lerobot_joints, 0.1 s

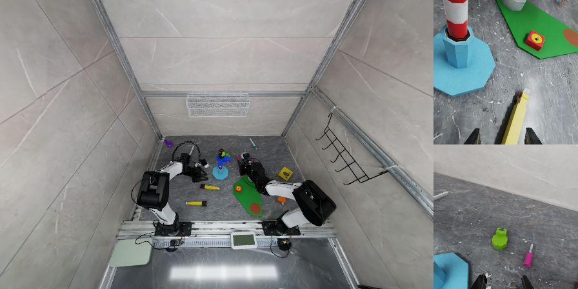R joints 32 87 30 39 8 0, 368 -102 154, 87 39 -29, 42 -91 5, 32. L joints -7 96 53 -37 52 55, 285 133 99, 1 -80 -60, -92 -24 30, 37. Camera -122 65 910, 65 -1 -76, -1 -100 0
{"right_j1.pos": 32.1, "right_j2.pos": 86.5, "right_j3.pos": 29.7, "right_j4.pos": 39.3, "right_j5.pos": 7.9, "right_j6.pos": -0.2, "right_grip.pos": 34, "left_j1.pos": -7.4, "left_j2.pos": 96.0, "left_j3.pos": 53.2, "left_j4.pos": -36.9, "left_j5.pos": 52.1, "left_j6.pos": 55.5, "left_grip.pos": 39}

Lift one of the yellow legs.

{"right_j1.pos": 27.5, "right_j2.pos": 87.3, "right_j3.pos": 38.6, "right_j4.pos": 24.4, "right_j5.pos": 7.7, "right_j6.pos": -0.4, "right_grip.pos": 35, "left_j1.pos": -9.2, "left_j2.pos": 93.1, "left_j3.pos": 52.1, "left_j4.pos": -41.5, "left_j5.pos": 46.8, "left_j6.pos": 63.7, "left_grip.pos": 38}
